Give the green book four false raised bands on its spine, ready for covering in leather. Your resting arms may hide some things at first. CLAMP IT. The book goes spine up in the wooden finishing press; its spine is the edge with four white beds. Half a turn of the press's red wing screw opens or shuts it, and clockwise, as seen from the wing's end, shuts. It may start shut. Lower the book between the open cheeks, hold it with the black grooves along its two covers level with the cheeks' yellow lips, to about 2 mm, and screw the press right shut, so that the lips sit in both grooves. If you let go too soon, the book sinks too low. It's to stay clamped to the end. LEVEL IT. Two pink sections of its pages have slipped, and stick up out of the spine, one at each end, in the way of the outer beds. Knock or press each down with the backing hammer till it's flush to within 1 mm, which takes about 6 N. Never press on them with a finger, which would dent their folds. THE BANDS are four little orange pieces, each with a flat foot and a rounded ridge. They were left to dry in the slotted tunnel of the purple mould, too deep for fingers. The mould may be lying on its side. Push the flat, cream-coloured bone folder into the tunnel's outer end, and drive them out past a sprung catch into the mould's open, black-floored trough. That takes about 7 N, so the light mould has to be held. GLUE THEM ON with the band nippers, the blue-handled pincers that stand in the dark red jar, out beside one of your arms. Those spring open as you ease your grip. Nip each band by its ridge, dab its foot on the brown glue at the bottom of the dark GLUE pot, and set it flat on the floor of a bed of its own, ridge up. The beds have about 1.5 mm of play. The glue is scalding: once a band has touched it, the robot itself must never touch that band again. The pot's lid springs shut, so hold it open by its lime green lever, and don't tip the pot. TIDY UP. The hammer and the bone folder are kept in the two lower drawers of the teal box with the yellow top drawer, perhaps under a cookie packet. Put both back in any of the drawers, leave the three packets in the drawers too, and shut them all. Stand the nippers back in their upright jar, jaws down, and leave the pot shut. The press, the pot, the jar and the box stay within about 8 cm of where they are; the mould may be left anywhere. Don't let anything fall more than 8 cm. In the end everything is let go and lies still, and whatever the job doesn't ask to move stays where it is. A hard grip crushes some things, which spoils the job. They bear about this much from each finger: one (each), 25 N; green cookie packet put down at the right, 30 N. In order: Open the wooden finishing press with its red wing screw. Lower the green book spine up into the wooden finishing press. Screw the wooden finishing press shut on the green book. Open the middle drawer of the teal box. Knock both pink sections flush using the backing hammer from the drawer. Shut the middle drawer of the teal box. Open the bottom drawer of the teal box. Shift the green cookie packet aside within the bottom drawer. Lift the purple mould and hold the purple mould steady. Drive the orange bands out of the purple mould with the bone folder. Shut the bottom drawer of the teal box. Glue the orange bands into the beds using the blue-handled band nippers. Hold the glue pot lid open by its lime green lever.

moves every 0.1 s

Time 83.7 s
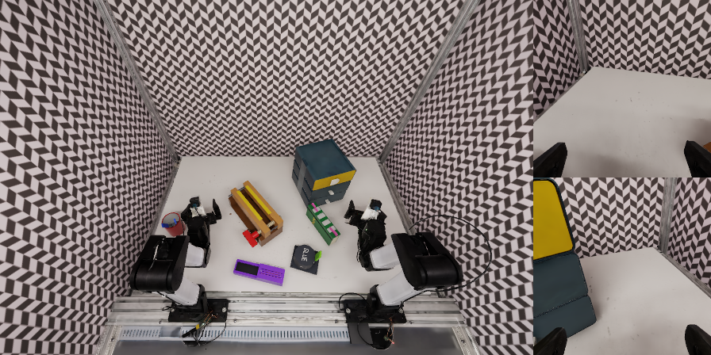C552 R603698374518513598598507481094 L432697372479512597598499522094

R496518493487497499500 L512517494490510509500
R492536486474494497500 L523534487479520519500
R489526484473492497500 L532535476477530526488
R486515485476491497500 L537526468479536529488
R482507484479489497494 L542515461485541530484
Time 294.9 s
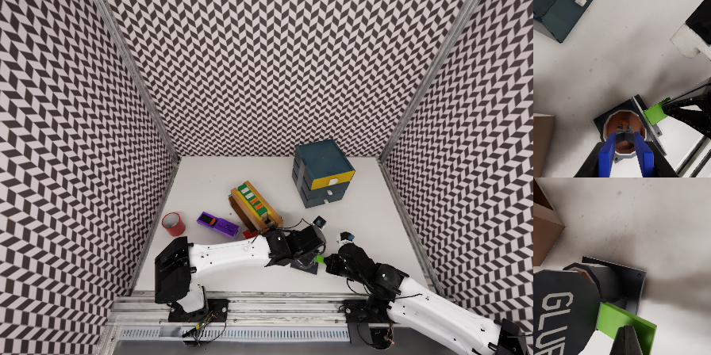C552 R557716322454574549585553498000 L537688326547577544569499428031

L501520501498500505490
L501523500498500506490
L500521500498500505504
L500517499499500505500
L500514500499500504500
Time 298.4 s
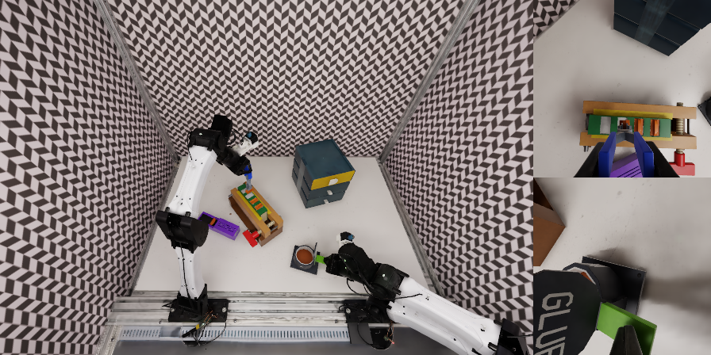C552 R557716322454574549585553498000 L480658387547583530565490424031

L489517501491506496490
L506515496492507495504
L509505492495506495500
L508495491498505495500
L508492490499504495490
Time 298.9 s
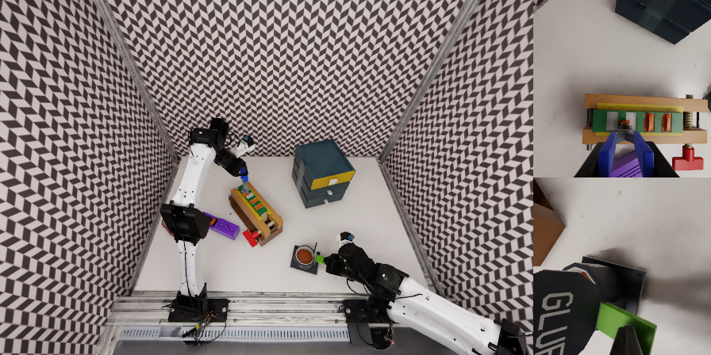C552 R557716322454574549585553498000 L478665389547585522563485424031

L507492491499504495490
L507492491499504495504
L507492491499504495500
L506492492499503495500
L504493494500502496500
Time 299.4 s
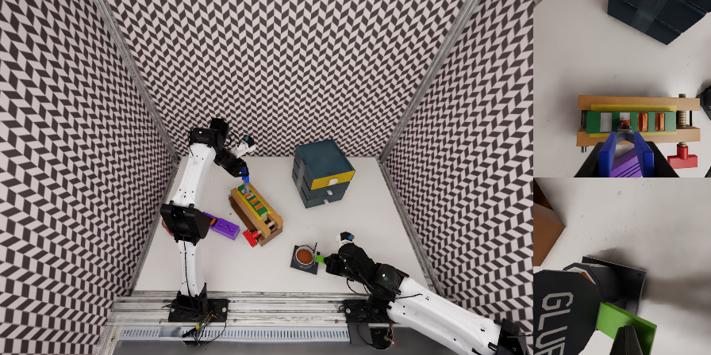C552 R557716322454574549585553498000 L479664388551584520561481423031

L503495496
L501496498
L500496498
L499497499
L499497499
L499497499
L499497499
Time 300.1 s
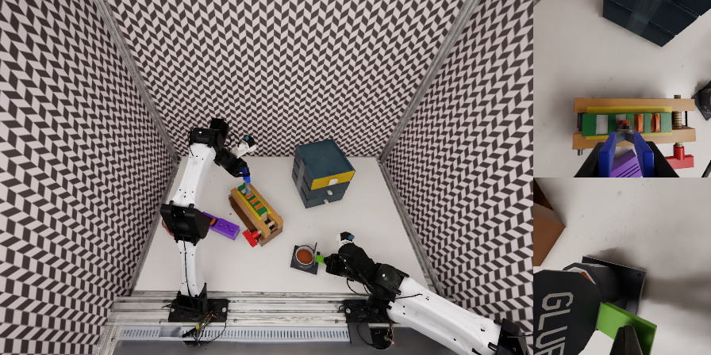C552 R557716322454574549585553498000 L480664387553583519559480422031

L499497499501500501490
L499498499
L499500500500499501504
hold
hold
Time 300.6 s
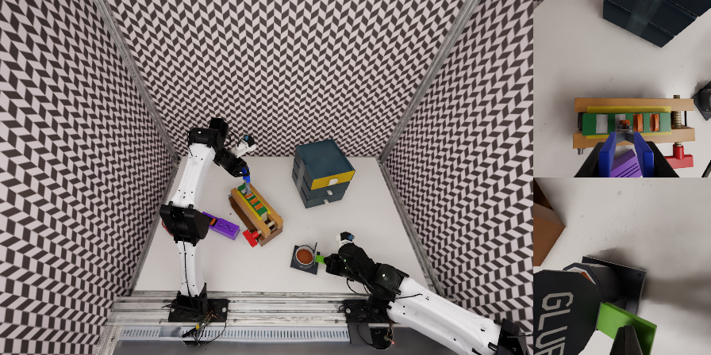C552 R557716322454574549585553498000 L480663387553583520559481422030

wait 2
L499504501499500501500
L500507501498500501500
L501509502
L501511503497500501500
L502513504496500501500
L503514505496500501500
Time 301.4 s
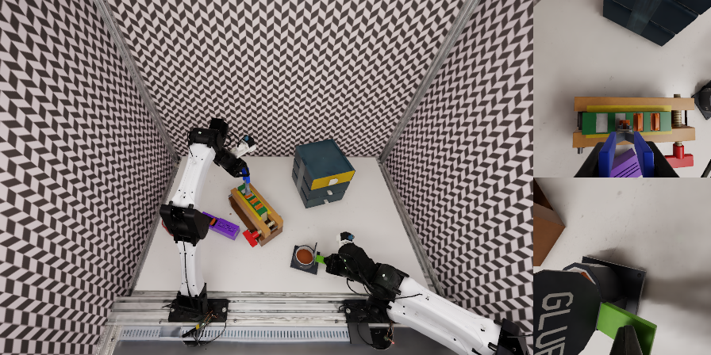C552 R557716322454574549585553498000 L479664387552583519560480422031

L503514505496500501500
L503514505496500501500
L502514505496500501500
L503513505497500500500
L503513505497500500500
L503513505497500500500
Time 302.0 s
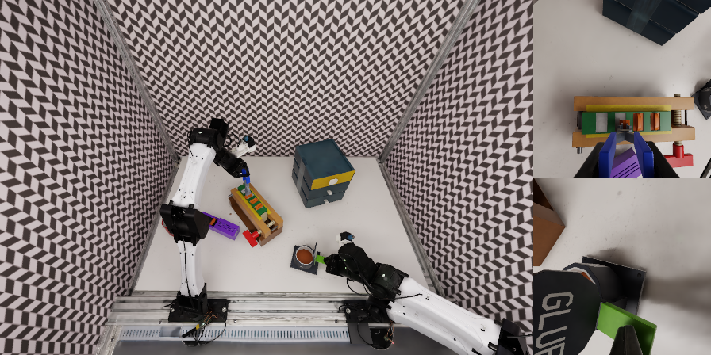C552 R557716322454574549585553498000 L479664387552583518560480422030

L502512505497500500500
L502510504
L502504502
L502504502499501500490
L501504502
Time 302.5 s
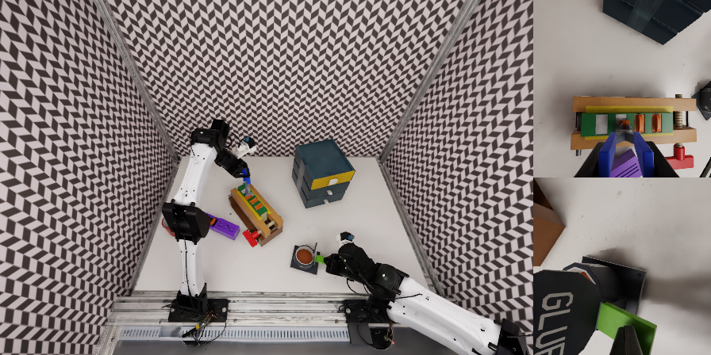C552 R557716322454574549585553498000 L480666388552584517560478423030

L501503501499501500504
L501503500
L500503499
L500503499
L500503499
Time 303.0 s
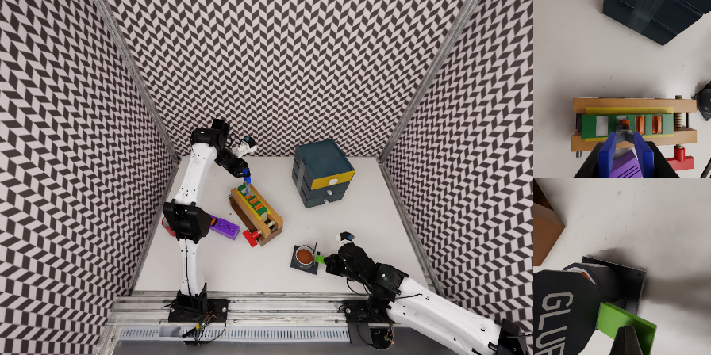C552 R557716322454574549585553498000 L480666388553583517560478423030

L500503499
L502499511506501500500
L503496523512501500500
L503494529515501500500
L502492533517501500500
L501492532517500500490
L501492533517500500490
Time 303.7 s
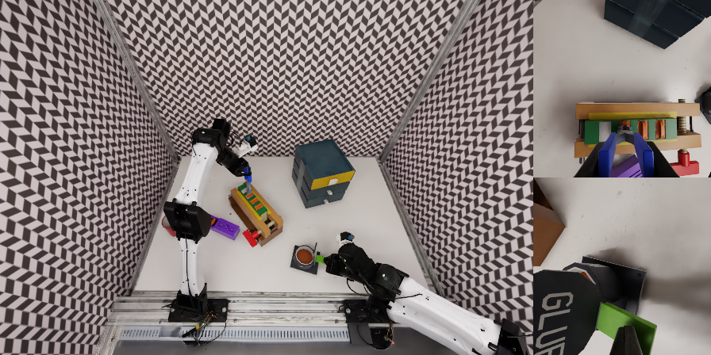C552 R557716322454574549585553498000 L481666390553583519559480422031

L501492533517500500504
L501492532517500500500
L500493529515500500500
L499494526513500501500
L498496520510499501500
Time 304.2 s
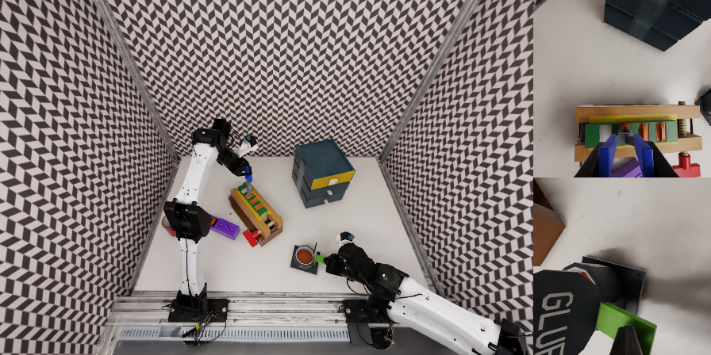C552 R557716322454574549585553498000 L482666390554582519558480421030

L497497515508499502500
L497498512506499502500
L496498512506499502500
L496499509505499502500
L496500506503499502500
L496501503502499502500
L495501501501499502500
L495501500500499502500
L495502498
L495502499
L495502499
L495502499
L495502499
L495502499
L495502499
L495502499
L495502499
L497501499499499501500
L499500500500500500500
L499500500
hold
L499500499500500500514
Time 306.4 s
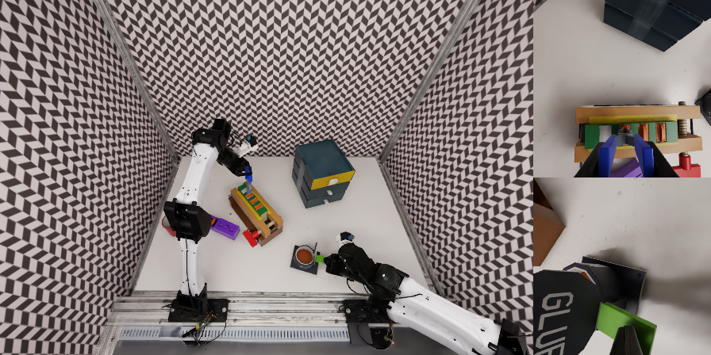C552 R557716322454574549585553498000 L482667390554582519558480421033

L499500500500500500513
L499499499500500500508
L499493499
L499492498
L499492498
L499492498
L499492499
L499484497504500499500
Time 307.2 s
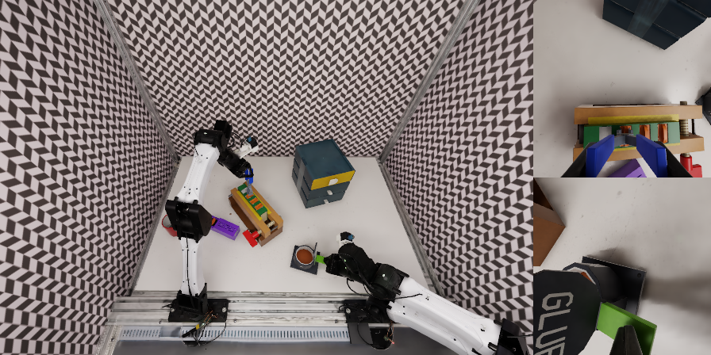C552 R557716322454574549585553498000 L482669391554582517558478421044

L498477495506500499500
L498465498512499498493
L497453500517498498493
L488442499523495497492
L478438498526492497495
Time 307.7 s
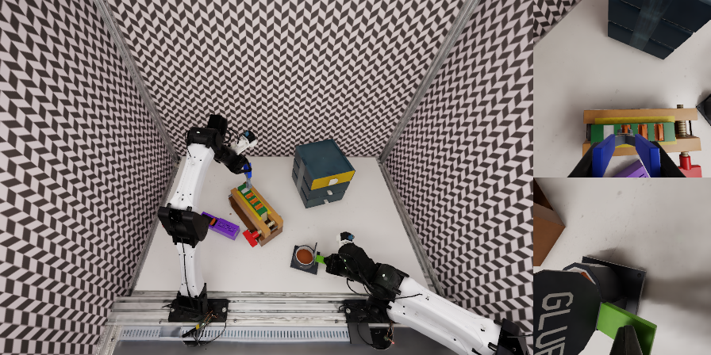C552 R557716322454574549585553498000 L481657388556578529558489419036

L471456493523490498500
L466473494521488498500
L464496494517487499500
L465507496516487499500
L462512495517486500500
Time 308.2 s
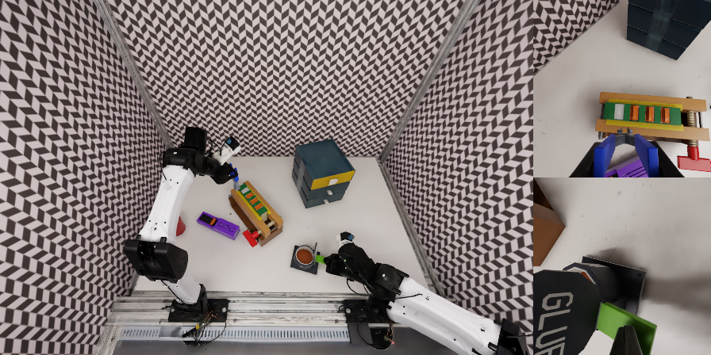C552 R557716322454574549585553498000 L468654378551572547567501426035

L459512493518485500500
L454516488518483500500
L451520484518482500500
L449532478513481501500
L448540474509480501500
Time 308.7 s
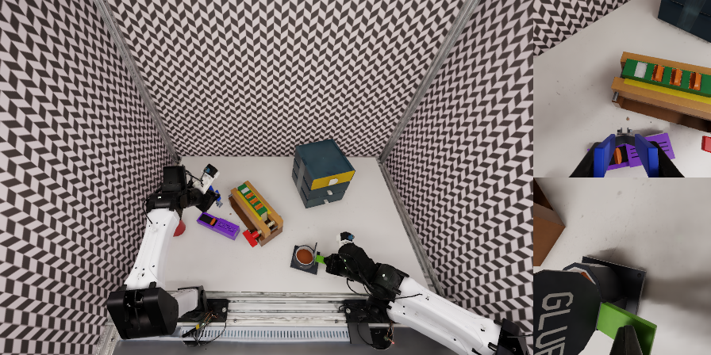C552 R557716322454574549585553498000 L450670363538567564581508443035

L459540486504484500504
L470538497499488499500
L484527511498494499508
L490523515497496499505
L493514513498497499500
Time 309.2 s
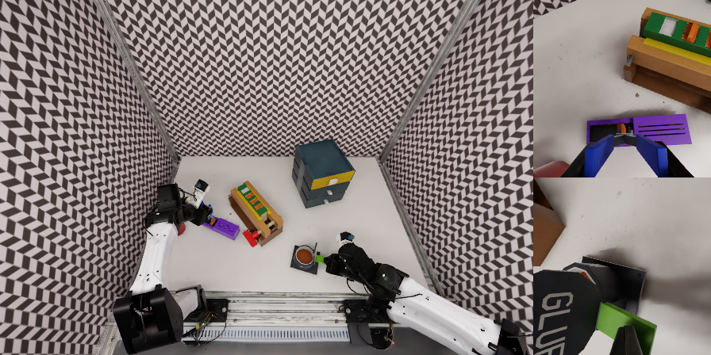C552 R557716322454574549585553498000 L442684360532571563587504451045

L494508509
L495502507502498500500
L495501506502498500500
L495501506502498500500
L495501505502497500500
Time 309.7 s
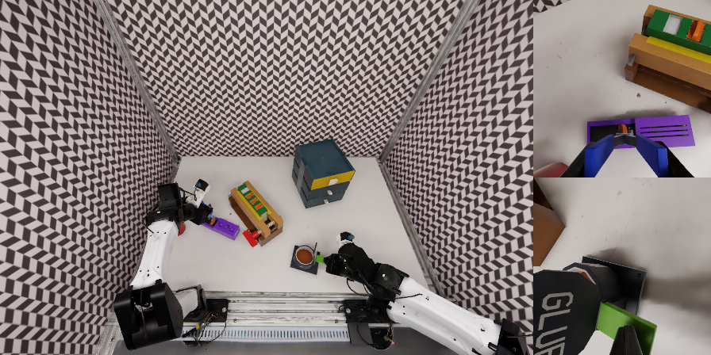C552 R557716322454574549585553498000 L441685361531570564588504452045

L496502505
L497502503
L498501502
hold
hold
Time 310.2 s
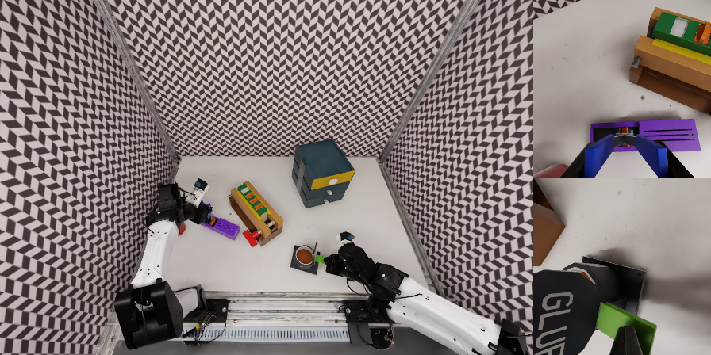C552 R557716322454574549585553498000 L440685362530570565588505454045

hold
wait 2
L500504500498501500500
L500506501
L500508501497501499500
L500508502497501499500
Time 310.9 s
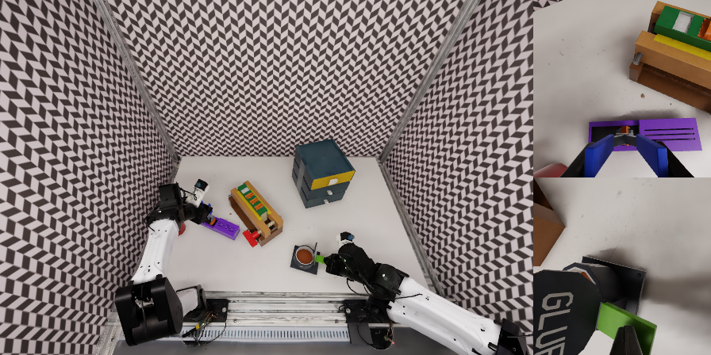C552 R557716322454574549585553498000 L440687362530571563589503454045

L501508502497501499500
L501507502
L501503502
hold
hold
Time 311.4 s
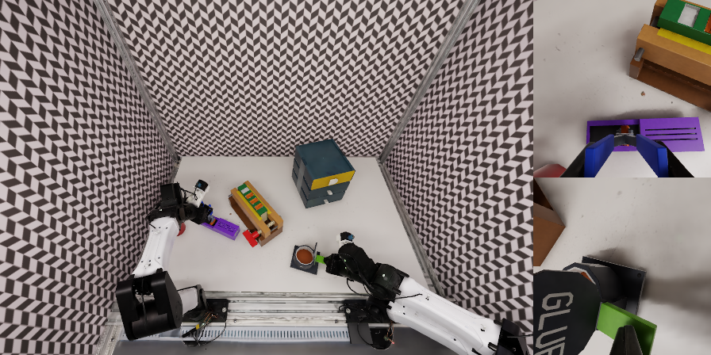C552 R557716322454574549585553498000 L440689363531573562589502454045

hold
hold
hold
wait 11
L497499500499499500500
L494498500500498500500
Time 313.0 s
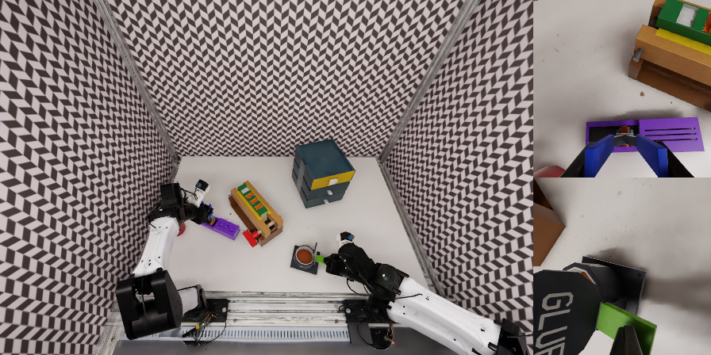C552 R557716322454574549585553498000 L440690363531572561588501453045

L490497500500496500500
L488496501501496500500
L487495501501495501500
L486495501501495501500
L486494501501495501500
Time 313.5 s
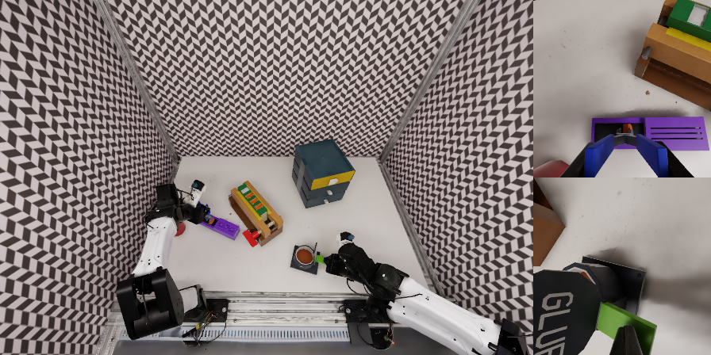C552 R557716322454574549585553498000 L437690363530572563590500457045

L484494501501494502500
L482494501501494503500
L482494501500494503500
L486494501500495503500
L488493501501495503500
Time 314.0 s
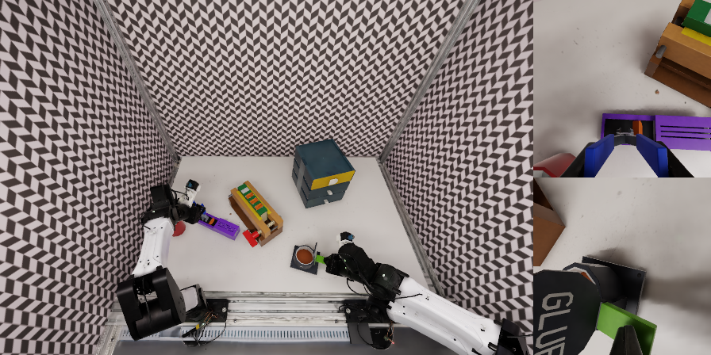C552 R557716322454574549585553498000 L433689363527571565592500461045

L487493501501495503500
L486493501501495503500
L487490503501495503500
L489487504502496503500
L491487504502497503500
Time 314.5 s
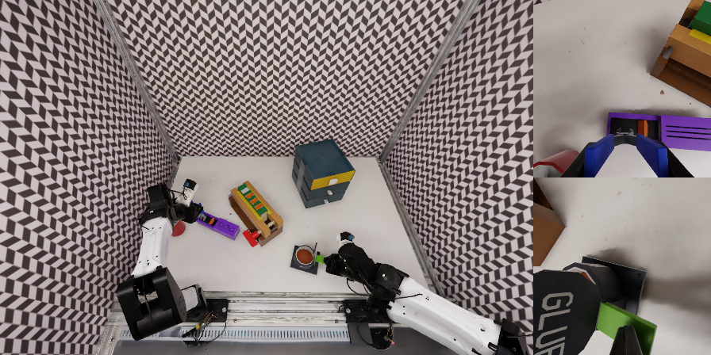C552 R557716322454574549585553498000 L430688363525571566593502463045

L492490503501497503500
L493493502500497502500
L494494501500497502500
L494494501500497502500
L494495501500497502500
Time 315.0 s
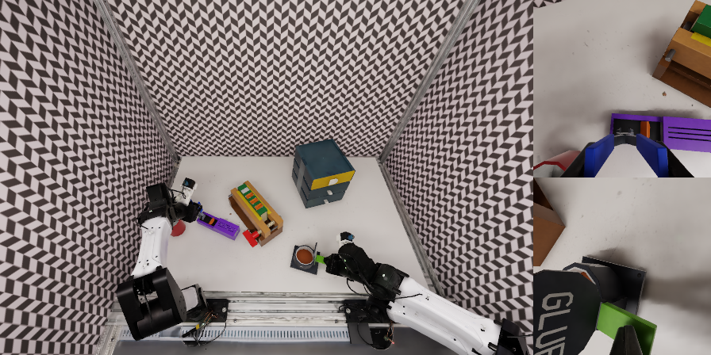C552 R557716322454574549585553498000 L430687364524571567593503464045

L494495501
L496497500
L498499499
hold
hold
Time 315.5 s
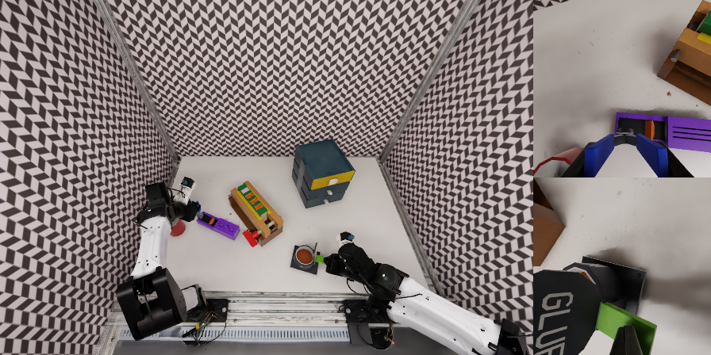C552 R557716322454574549585553498000 L428686364521571567594504466045

hold
hold
L507499500500503500500
L513499499500505500500
L522499499500508500500
L528499499501510500500
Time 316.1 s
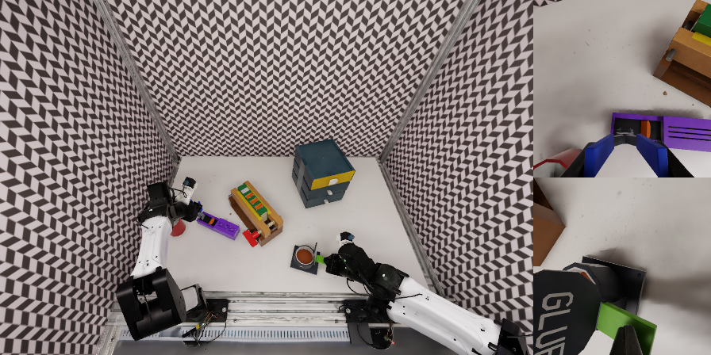C552 R557716322454574549585553498000 L431686364524572566593503463045

L525499499501509500500
L521499498501508500500
L518501497500507500500
L517502497500507500500
L513502497500506500500
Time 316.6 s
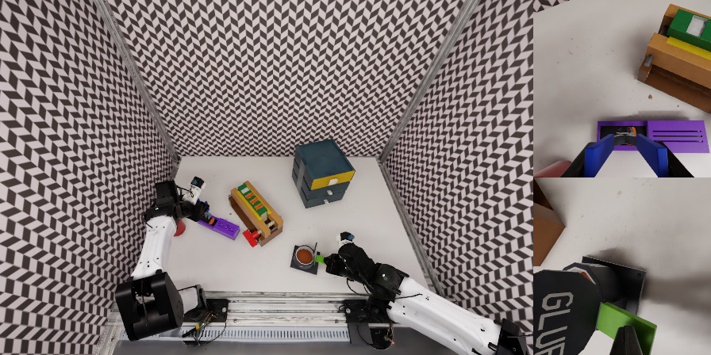C552 R557716322454574549585553498000 L437686364528571564590503457045

L509501497500504500500
L507501497500504500500
L507501497500503500500
L506501497501503500500
L506500498501503500500
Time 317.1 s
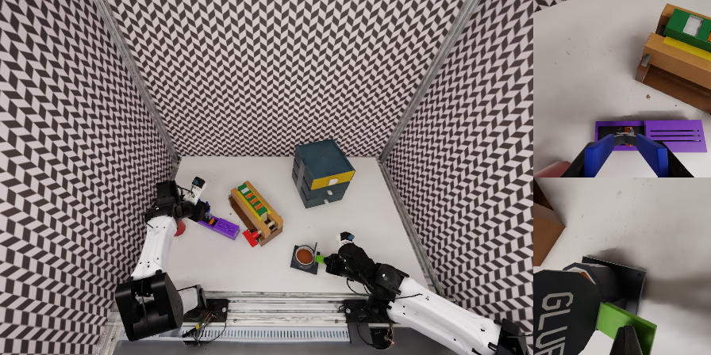C552 R557716322454574549585553498000 L438686364529571564590503456045

L505504499500503500500
L504509500498503500500
L503511501498502499500
L502513502497501499500
L501516503496501498500
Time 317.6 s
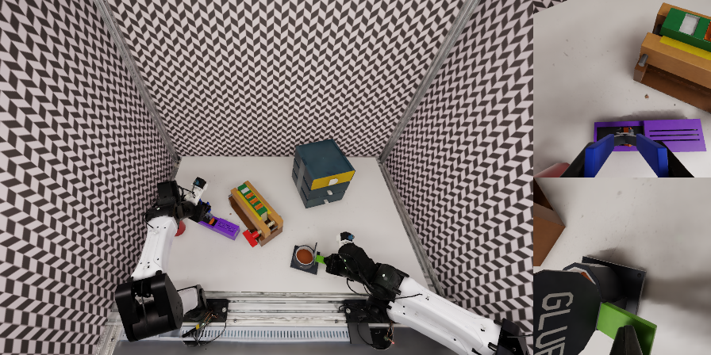C552 R557716322454574549585553498000 L439686364530572563589504454045

L501515504496501498500
L500512503497501499500
L501508503
L501505503
L501505503
L500505502
L500505503
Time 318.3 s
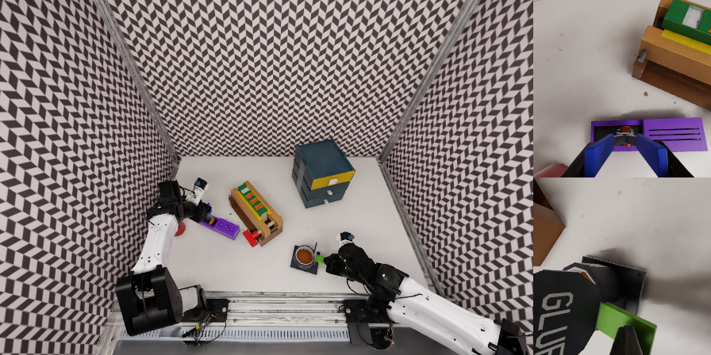C552 R557716322454574549585553498000 L439689364530573561589502454045

L500504502
L500503502
hold
hold
hold
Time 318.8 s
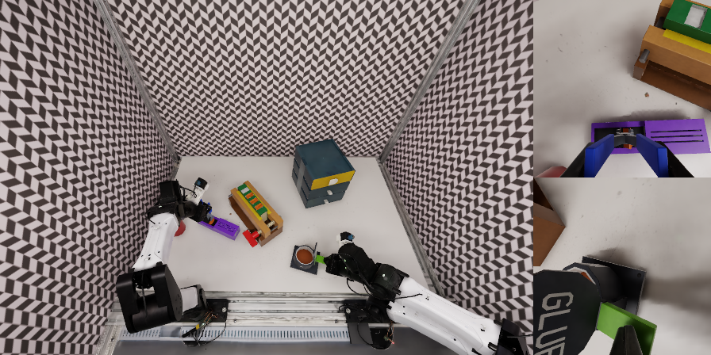C552 R557716322454574549585553498000 L439689365531573561588502453045

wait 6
L498500499500499500500
L495500499
L493499499500497500500
L491499500500497500500
L490499500500496500500
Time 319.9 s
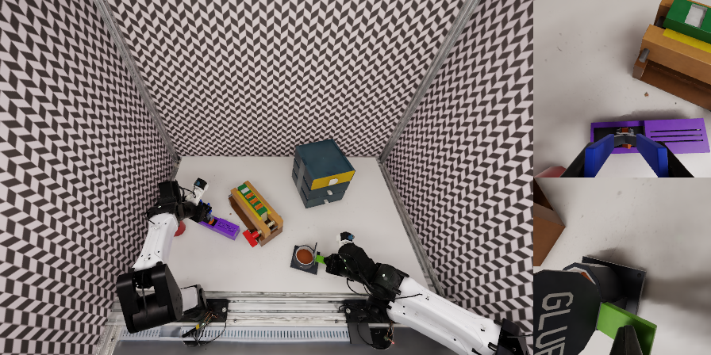C552 R557716322454574549585553498000 L438690365531573561589501454045

L489499500500496500500
L491499500500496501500
L493499500500497501500
L494500500
L494500500
L494500500
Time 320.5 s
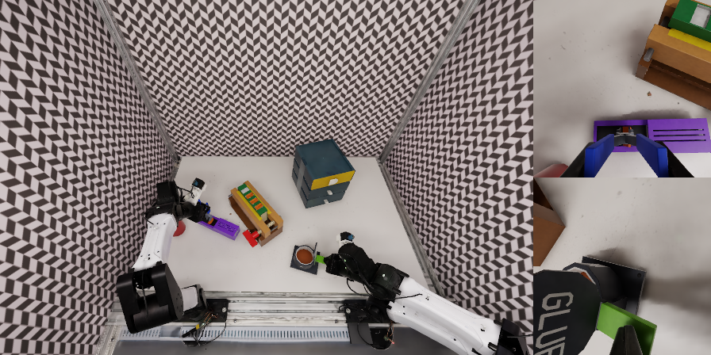C552 R557716322454574549585553498000 L437690365530573561589501455045

L495500500
L496500500
L496500500
L497500500
L497500499
L498500499
hold
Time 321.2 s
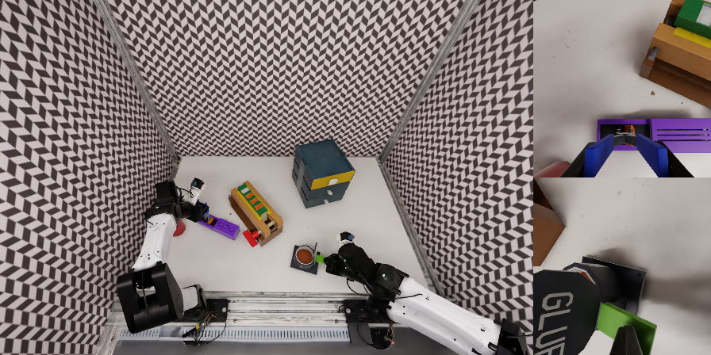C552 R557716322454574549585553498000 L435690365529573562590502456045

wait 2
L502499499
L502499499
L502499500
L501498500
L501498500
L501498500
L501498500
L501498500
L501498500
L501498500
L501498500
L502492499502501500500
L502487497504501501500
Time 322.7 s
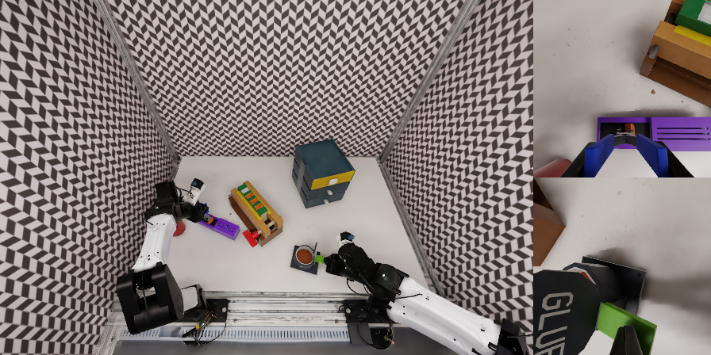C552 R557716322454574549585553498000 L436689364528573562590502457045

L504487496504501501500
L506491496503502501500
L508497496
L508502497500502500500
L506504498
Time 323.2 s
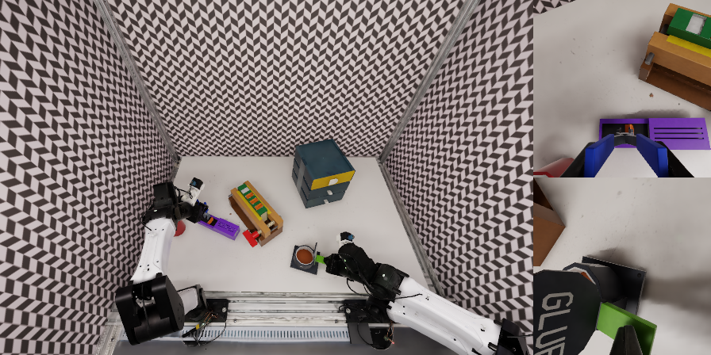C552 R557716322454574549585553498000 L436685363528571565590505457045

L505505498
L504504499
L503504500
L503503500
L503503500
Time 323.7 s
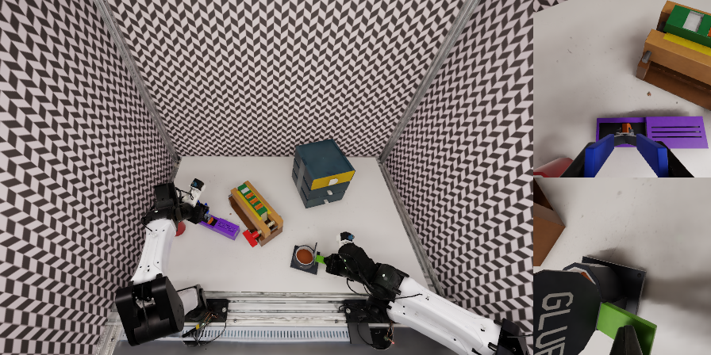C552 R557716322454574549585553498000 L437686362528571564590504456045

L502502501
hold
L499499502
L498499502
hold
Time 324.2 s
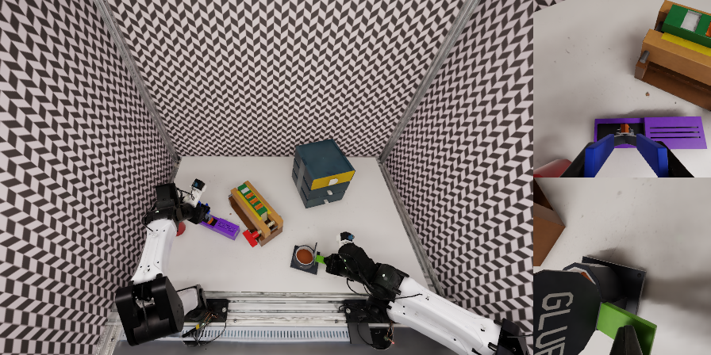C552 R557716322454574549585553498000 L438686362529571564589504455045

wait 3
L499504501499500500500
L499507502498500499500
L499509503497500499500
L499512503496500499500
L499512503496501499500
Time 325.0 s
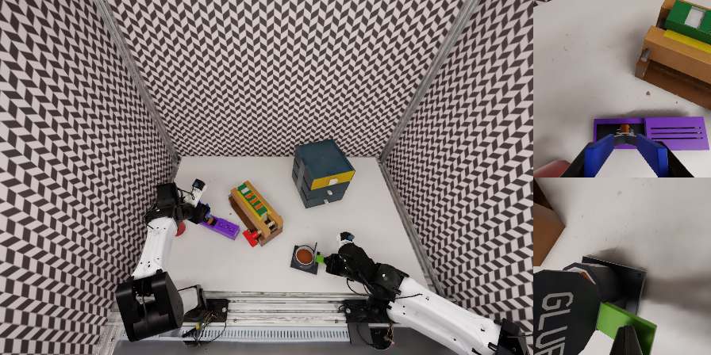C552 R557716322454574549585553498000 L438689363529572563589503455045

L499511503497500499500
L499508503
L500505502
L500504501
L500504500
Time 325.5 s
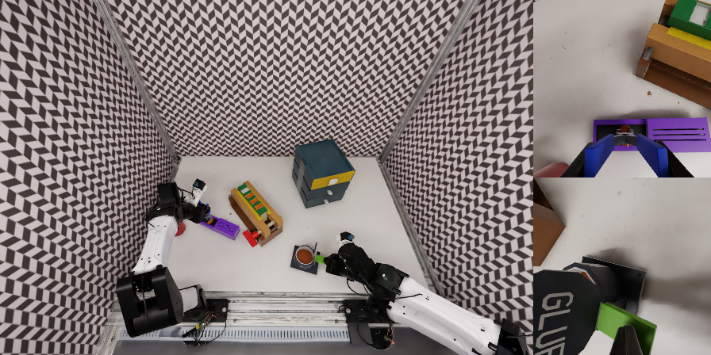C552 R557716322454574549585553498000 L437690364529573562589502455045

L500504499
L500504499
L501504499
L501503499
L500502499
